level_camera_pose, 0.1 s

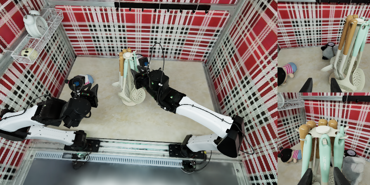R -11 518 482, -53 11 84, 85 0 53, 30. L -201 519 382, 21 17 96, 98 0 -21, 30. Camera 885, 1 83 56, 100 -1 0
R497629370447511584585500553030 L450630346521517596598500479030

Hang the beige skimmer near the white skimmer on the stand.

R501631365448514585585499552030
